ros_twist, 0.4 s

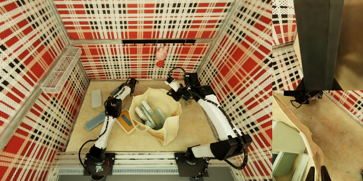R 345 -166 293, 50 47 -72, 74 -67 8, 9. L 594 218 45, 53 64 -56, -38 -42 -83, 26. Camera -118 57 886, 63 0 -77, 0 -100 -1

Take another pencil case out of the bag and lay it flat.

right_twist: {linear: {x: 0.000, y: 0.000, z: 0.000}, angular: {x: 0.00, y: 0.00, z: 0.00}}
right_gripper: {position: 0.000}
left_twist: {linear: {x: 0.000, y: -0.003, z: -0.013}, angular: {x: 0.01, y: -0.03, z: 0.01}}
left_gripper: {position: 0.065}
